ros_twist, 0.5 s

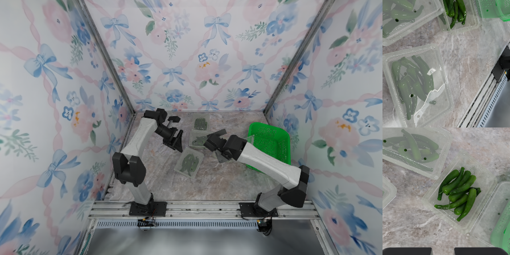R 211 -110 200, 54 -10 -83, 25 -93 28, 0. L 255 145 206, -10 -68 -73, -53 -58 62, 73. Camera -126 59 886, 62 1 -78, 1 -100 -1

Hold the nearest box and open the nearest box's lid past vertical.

right_twist: {linear: {x: -0.039, y: 0.044, z: 0.019}, angular: {x: 0.20, y: 0.07, z: -0.03}}
right_gripper: {position: 0.000}
left_twist: {linear: {x: 0.000, y: 0.002, z: 0.000}, angular: {x: 0.01, y: 0.00, z: -0.01}}
left_gripper: {position: 0.073}
